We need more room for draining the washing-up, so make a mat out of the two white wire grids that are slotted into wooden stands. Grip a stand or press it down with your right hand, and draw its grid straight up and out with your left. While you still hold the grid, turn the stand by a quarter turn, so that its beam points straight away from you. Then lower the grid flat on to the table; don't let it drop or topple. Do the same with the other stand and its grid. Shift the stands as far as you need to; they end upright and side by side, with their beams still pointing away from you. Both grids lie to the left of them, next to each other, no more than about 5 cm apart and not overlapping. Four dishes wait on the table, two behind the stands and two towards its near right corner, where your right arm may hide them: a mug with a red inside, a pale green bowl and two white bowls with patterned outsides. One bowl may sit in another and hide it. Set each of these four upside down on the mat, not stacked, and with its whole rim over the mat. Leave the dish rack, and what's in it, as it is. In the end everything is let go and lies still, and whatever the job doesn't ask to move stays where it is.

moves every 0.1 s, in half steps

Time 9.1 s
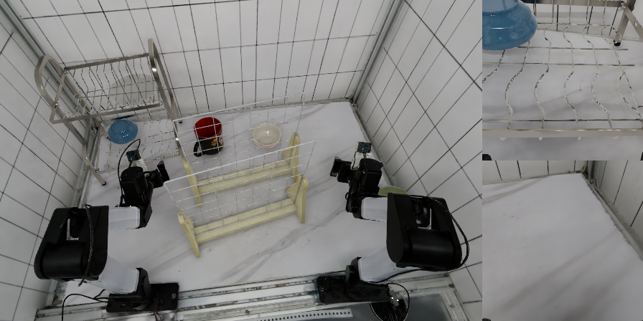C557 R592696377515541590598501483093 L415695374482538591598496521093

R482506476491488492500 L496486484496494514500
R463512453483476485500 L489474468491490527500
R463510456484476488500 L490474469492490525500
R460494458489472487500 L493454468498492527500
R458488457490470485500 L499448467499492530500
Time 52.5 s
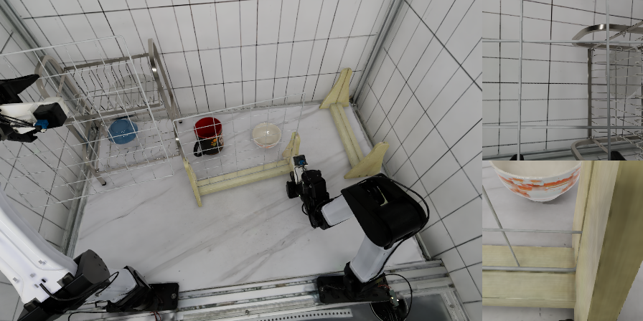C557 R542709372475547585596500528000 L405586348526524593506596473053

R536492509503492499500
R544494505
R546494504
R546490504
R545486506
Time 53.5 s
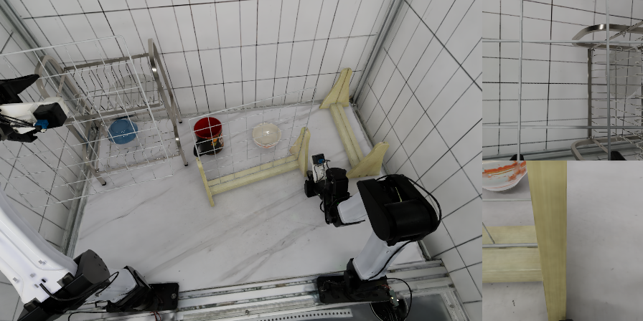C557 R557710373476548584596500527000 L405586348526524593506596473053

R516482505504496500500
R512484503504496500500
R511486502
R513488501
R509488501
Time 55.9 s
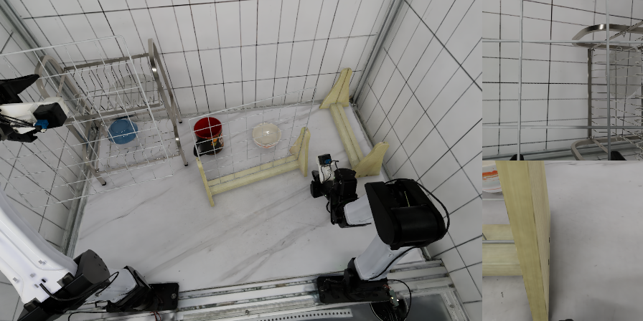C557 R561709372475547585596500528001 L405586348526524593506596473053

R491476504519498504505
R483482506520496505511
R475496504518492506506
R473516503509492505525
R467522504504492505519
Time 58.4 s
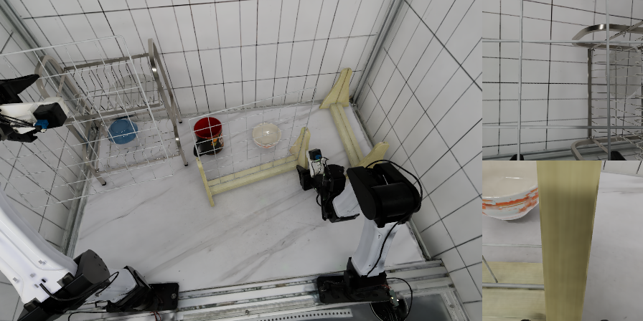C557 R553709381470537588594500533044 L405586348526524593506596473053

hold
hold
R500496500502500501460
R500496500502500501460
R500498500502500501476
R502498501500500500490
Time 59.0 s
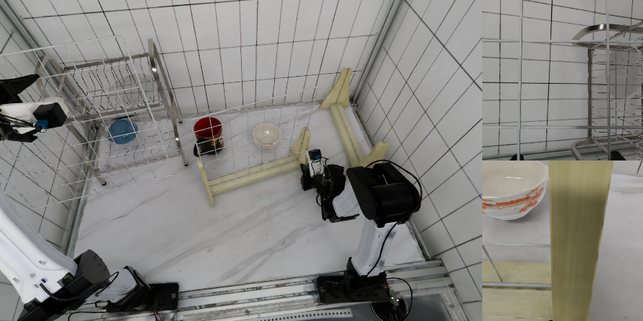C557 R553709381469537588594499533012 L405586348526524593506596473053

R500498500500500500490
R500498500500500500489
R504496498
R506494497502500501490
R517494491
R524494486
R533494480502504501490
R539494476
R538494474500504500490
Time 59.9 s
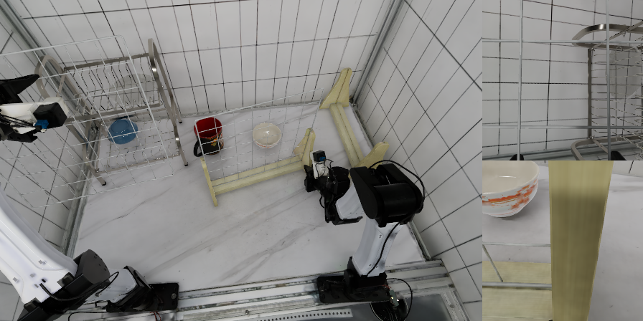C557 R557709379471536589595499532012 L405586348526524593506596473053

R537494475500504500490
R529496478
R524496482500502500490
R522494483
R522496483498502499490
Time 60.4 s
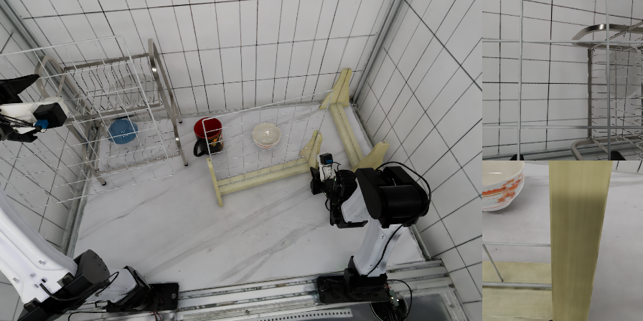C557 R562709377473536589596499529012 L405586348526524593506596473053

R522496483498504499490
R521496484
R521496484
R517496487
R512496488
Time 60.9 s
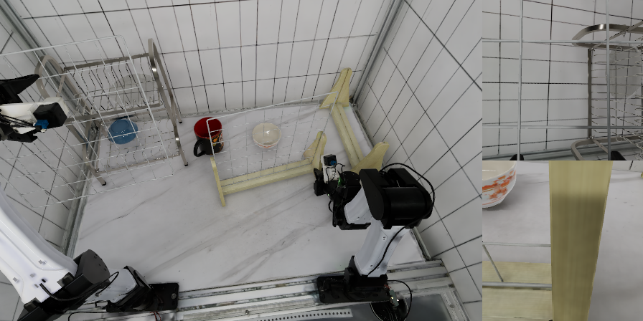C557 R565709376474536590596499528012 L405586348526524593506596473053

R506496490
R506496490
R506496490
R506496490
R504496493
R499496497
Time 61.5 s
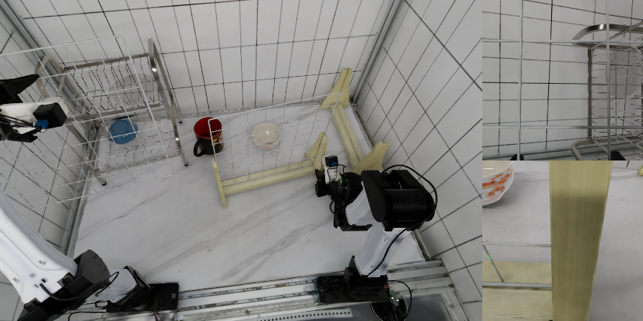C557 R566709374475537590596499527012 L405586348526524593506596473053

R498496499
R498496499
R497496501
R497496501
R497498501
R497498501
R497498501
R497496501
R497498501
R497498501502500501505 L506530506493498500490
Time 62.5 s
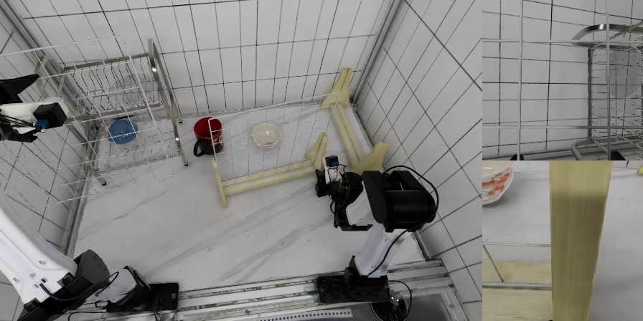C557 R566709374475537589596499527012 L405586348526524593506596473053

R497498501 L510560510484498500490
R497498501 L510560510483498502490
R497498501502500501514 L513562510485500503490
R499498502502500501511 L514568508483500502490
R501498503500500500507 L520584509479502500490
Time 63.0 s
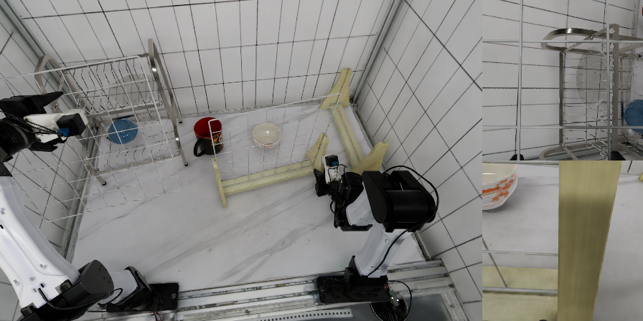C557 R565707375474535590596499528023 L409600350529536589509592461053

R503506499 L514556508485502503490
R502510497496502500516 L509556508486502504490
R503510495496502500516 L509562508485502503490
R503510495494502499510 L515586511479504500490
R503510495 L511564509484504500490
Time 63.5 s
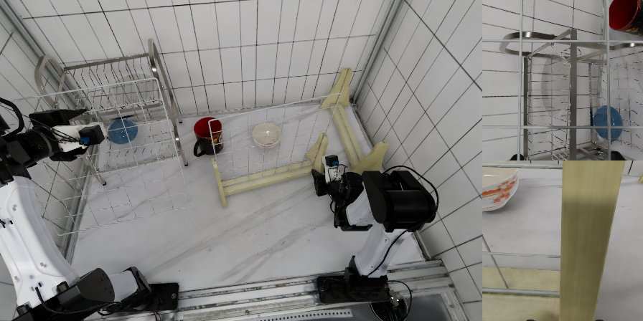C557 R565707375474535590596499528038 L412615352532547582510585448053

R507508481494502499500 L509560508487502502490
R510506467493502500500 L510560506487502502490
R513504454493500500500 L517580507482504499490
R510504467494500499500 L510560506486504501490
R511504469494502499500 L510560506486502501490
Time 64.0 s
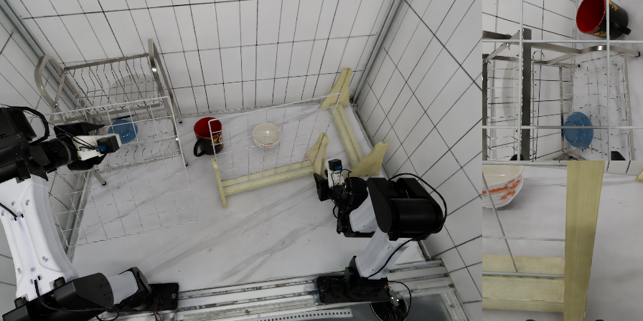C557 R566705369473535590596500528038 L414628353535555576510578438053

R512506468494502499500 L510564506486504501490
R514504460492502498500 L515584506480504498490
R514506469494502499500 L511566504485504498490
R509508477494500499500 L512564503482504499490
R508514482492500498500 L515568502480504498490
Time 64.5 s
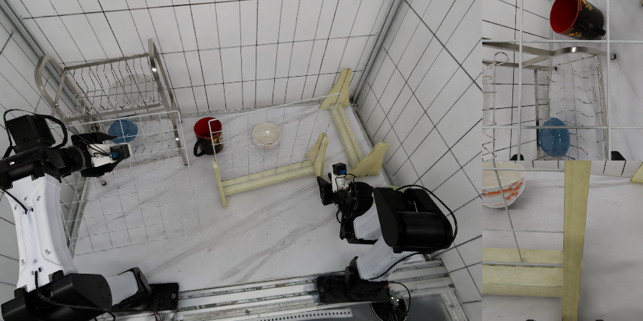C557 R568703365474534590596500528038 L416641353537563569510571430053

R508514482492502498500 L518588501475504495490
R507510483495502497500 L513578501477502496490
R505512487494502499500 L514578499475502495490
R505516491492502498500 L517576498475504495490
R506514494494502499500 L522590494469504494490
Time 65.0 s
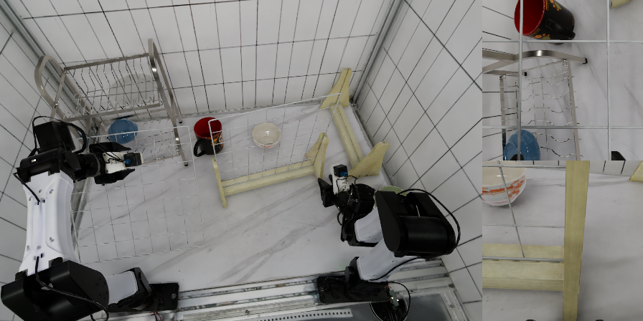C557 R568703363474534590596500528038 L419656353541571558509560421053

R506514494494502499500 L520596493467504493490
R506514494494502499500 L517594494469502494490
R506514494494500499500 L511582497474500494490
R505512496495500497500 L507574500477500496490
R502508497 L504568500479500497490
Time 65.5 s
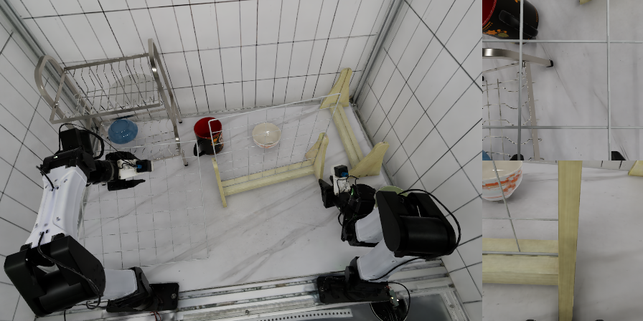C557 R569704363475536590596500527038 L421672354544578545508547412053

R498504499 L504568498479500497490
L505568496480498495490
L506562494481498496490
L507552492484498495490
L509542492484500495490
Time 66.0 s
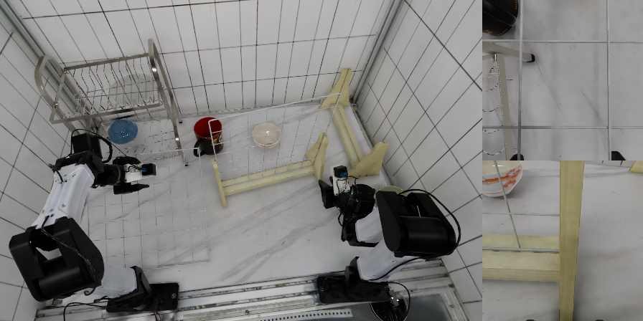C557 R569705362475537589596500527038 L421682355544581540509540409053

L509538489484500495490
L510536487484500495490
L511536485484500495490
L511534485484500495490
L511534485482500494490
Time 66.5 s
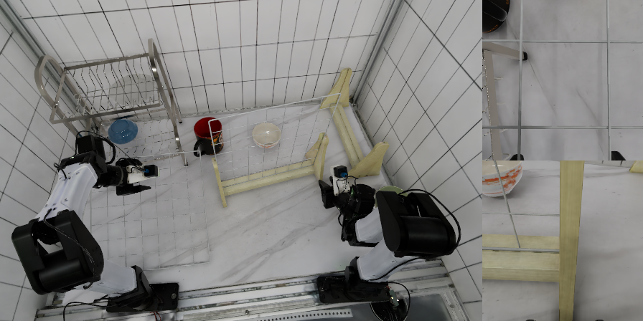C557 R569705362475537589596500527038 L421686355544582537509538408053

L510534483482500494490
L510528483484500495490
L511522481487500495490
L511518481487500495490
L511516481487500495490
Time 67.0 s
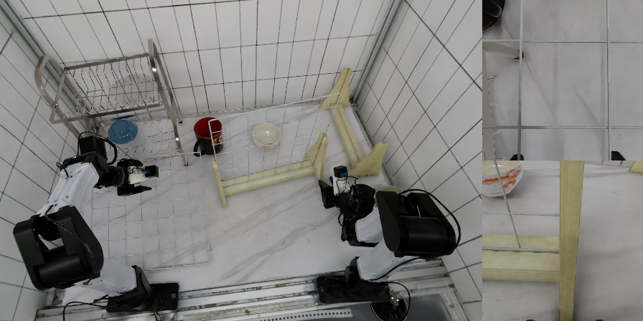C557 R569705362475537589596500527038 L421688356544582536509536407053

L511514481487500495490
L511514481487500495490
L510514483487500495490
L509510484489500496490
L506506490493500496490
L504502493
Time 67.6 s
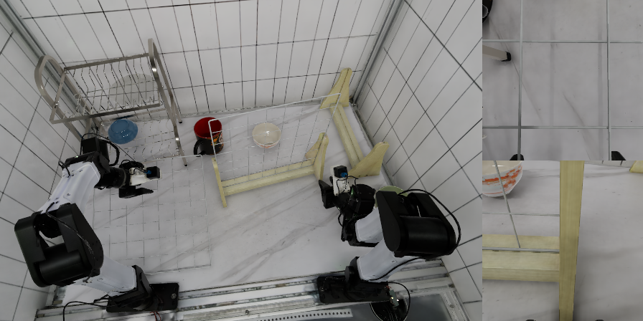C557 R569705362475537589596500527038 L422690354546583532509531405053

hold
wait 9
L500504504500500500490
L498510503497498501490
L499528506493498500490
L498544508487500499490
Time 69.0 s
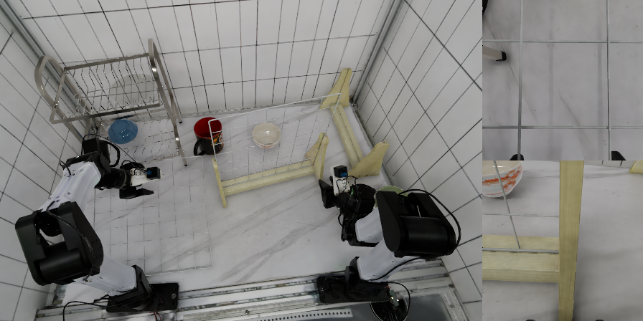C557 R569705362475537590596500527038 L422692353546583530510528405053

L498560508482500499490
L498564508481500501490
L498558511483500502490
L496556511484500504490
L493554512484500504490
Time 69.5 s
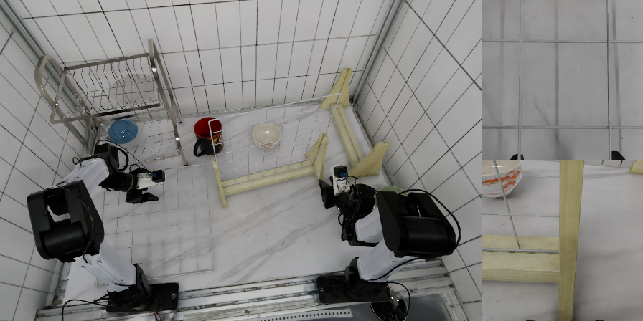C557 R569705362475537590596500527038 L423705353550585517511514402053

L491546516487500506490
L488530516492500507490
L488522516493500508490
L489520515495502509490
L490520513493502508490
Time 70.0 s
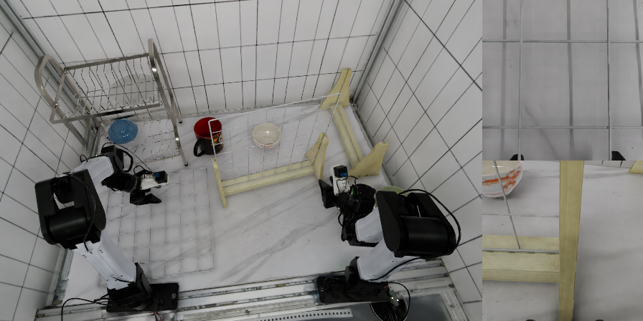C557 R569705362475537590596500527038 L423711354551585511511507401053

L492516509496502507490
L491514508496502507490
L491514508496502507490
L492518509494500506490
L492518509494502506490
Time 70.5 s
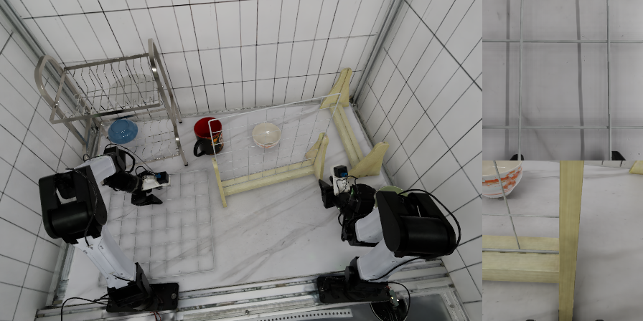C557 R569705362475537590596500527038 L423714354551585509511503401053

L492514509496502507490
L491508508498502508490
L491504508498502508490
L491504508498502508490
L492504507499502506490
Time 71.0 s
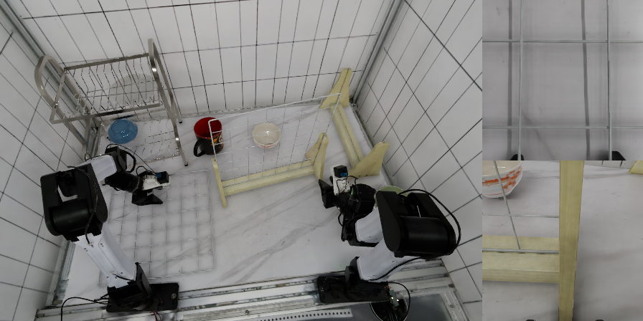C557 R569705362475537590596500527038 L423715355551586508511503401053

L493504505499502506490
L495502501499502506490
L497502501
hold
hold
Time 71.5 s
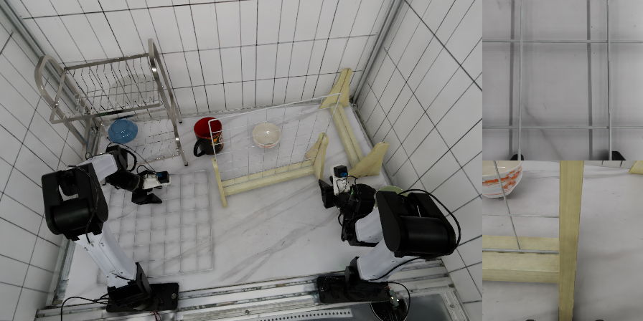C557 R569705362475537590596500527038 L422715356549587507510503401053

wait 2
R488506484499488490500 L498502499
R476512470499476478500 L498504499
R463512464498466471500 L498506499
R455522458494460466500 L498506499
R447528464492456465493 L499506497
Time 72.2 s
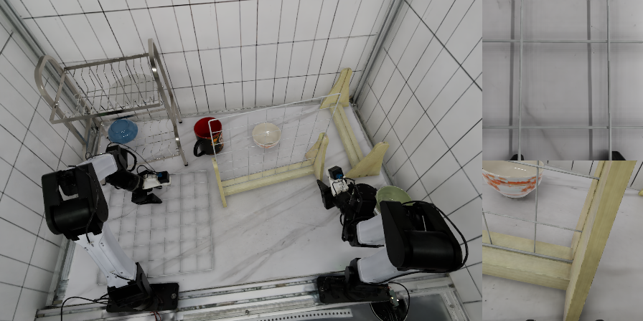C557 R566701361469535588591484538037 L422715356549587507510503401053

R444534470491454464493 L499506497
R442534480490452466489 L501506491496500500514
R446526489492452465493 L503506483492500498513
R447518495494452466490 L503482479490500497517
R448520490494452466494 L504460477492500498506
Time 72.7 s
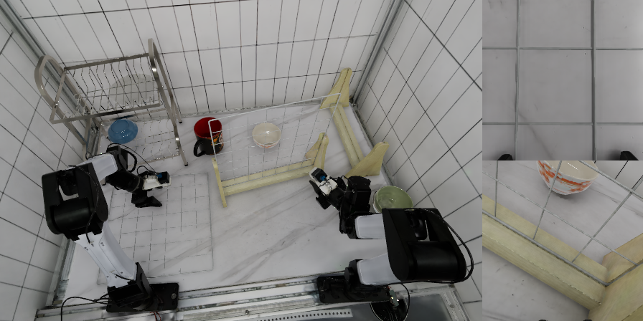C557 R557701362456542579572464559022 L423715354549587504510499401068

R449522489492452465491 L500432493500496500500
R451522485492452465493 L493410512510494503500
R453520485494452466491 L511396518524492507500
R454518483493454468495 L529396514531492511500
R465522480491464476500 L533424503525494508500
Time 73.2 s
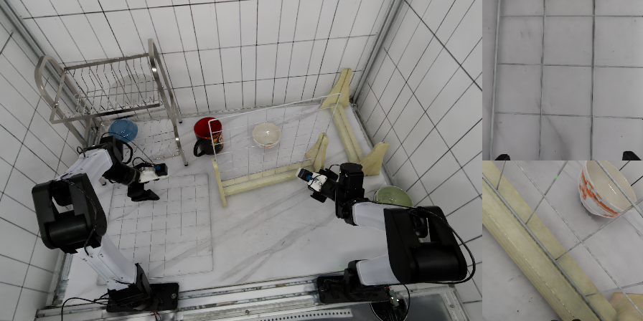C557 R550700364447549569546449572009 L425700355546588512512507401070

R468522479490468481500 L547442495525496508500
R471524478490468481500 L552454493527494509500
R467520481490466481500 L563450491532496512500
R473520482490474485500 L546452504530496508500
R473524482490474485491 L541448510534494508500
